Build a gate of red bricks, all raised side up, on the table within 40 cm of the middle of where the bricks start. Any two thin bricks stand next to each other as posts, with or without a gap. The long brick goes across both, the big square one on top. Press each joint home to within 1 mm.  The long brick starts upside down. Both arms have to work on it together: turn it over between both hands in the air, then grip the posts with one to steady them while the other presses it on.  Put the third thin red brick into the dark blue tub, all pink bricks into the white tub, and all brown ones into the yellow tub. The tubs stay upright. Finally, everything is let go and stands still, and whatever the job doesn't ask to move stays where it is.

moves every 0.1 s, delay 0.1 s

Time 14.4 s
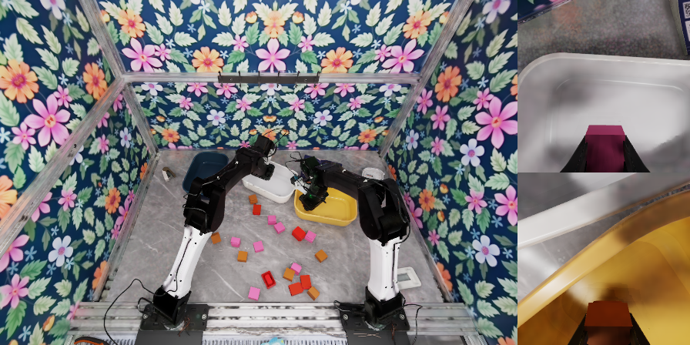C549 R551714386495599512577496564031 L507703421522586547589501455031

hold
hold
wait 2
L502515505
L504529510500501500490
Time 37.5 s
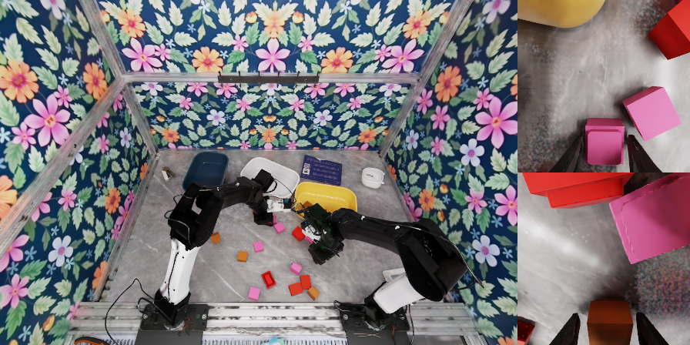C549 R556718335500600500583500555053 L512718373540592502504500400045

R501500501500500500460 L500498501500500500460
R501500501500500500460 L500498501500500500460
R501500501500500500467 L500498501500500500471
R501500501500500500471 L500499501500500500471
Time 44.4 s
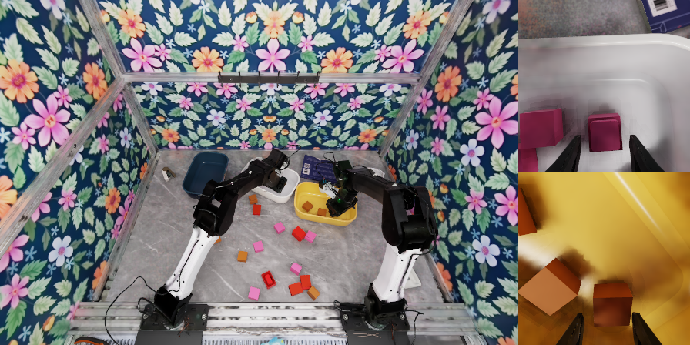C549 R578714380500599511583495555045 L520714414528586543584500445048

R500451504504500501500 L499446484499504502500
R500454501503500501500 L498449475497507503500
R500459499 L498452469497509504500
R500466499 L499460459496512505500
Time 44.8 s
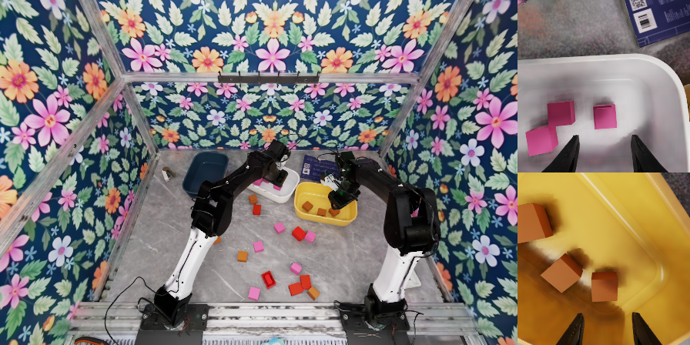C549 R578704382499599512583494555045 L520703413527587542583501444052

R500470498 L501467454495513506500
R500475499503500501500 L500477450494514506500
R499479501504500501500 L499486449493514507500
R499481502504500501500 L497493448492513507500
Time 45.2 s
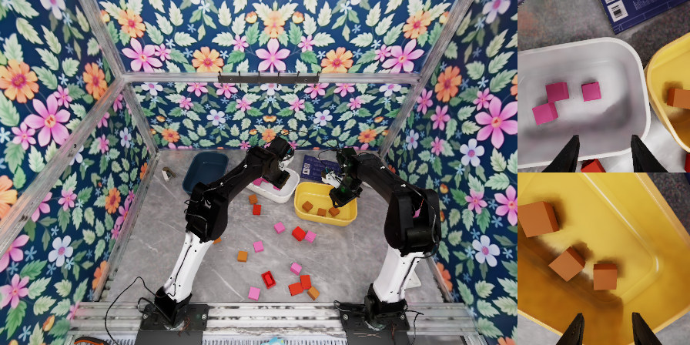C549 R578699381500599510583495555045 L520692401527590536576503435052

R499481503505500501500 L498494450493513507500
R499482504505500501500 L498495450493513506500
R499481505505500501500 L498494451494513505500
R499483505505500501500 L498497451494513505500
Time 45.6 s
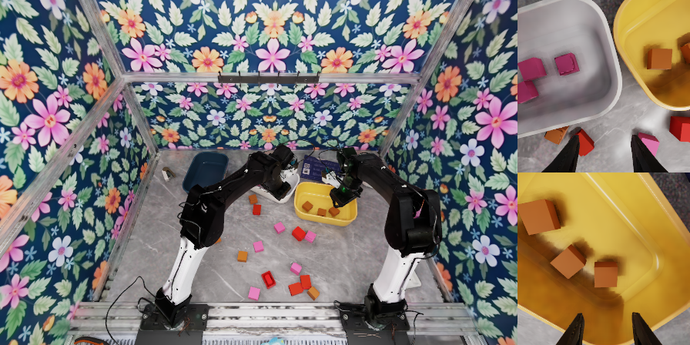C549 R578698380500599510583495555045 L519693386523594526568504427052

R499489503503500501500 L498500452494513505500
R499496501 L499506455494513505500
L499511458494512505500
R500503500 L499507470495509503500
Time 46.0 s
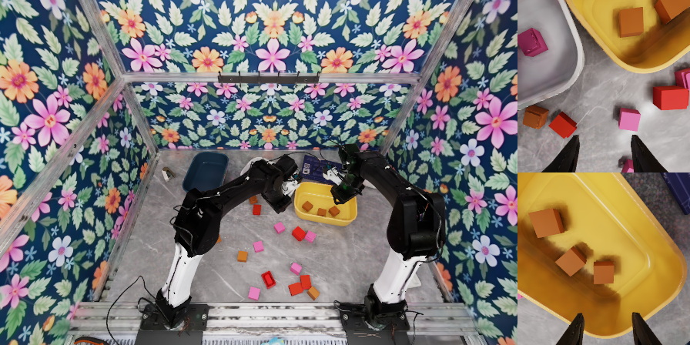C549 R578694381499599514583493555045 L518695373520596518559503419052

R500503500 L500508477496508502500
R500503500 L501507482497507500500
R500503500 L501508482498506500500
R500503500 L503502485499505500500
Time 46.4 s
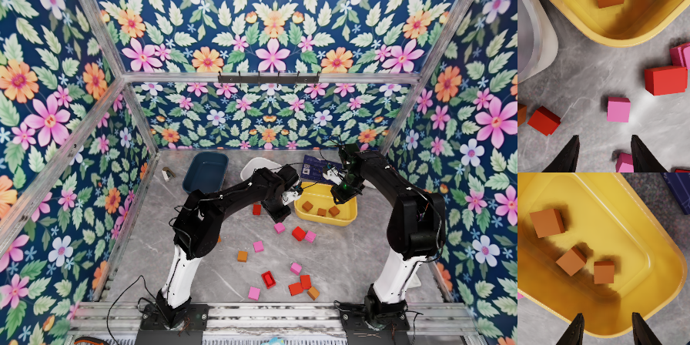C549 R578694381499599514583493555045 L517701366516598513554502416052

R500503500 L506500490500504498500
R500503500 L506499495500504498500
R500503500 L503502496500503498500
R500503500 L503503495499503499500
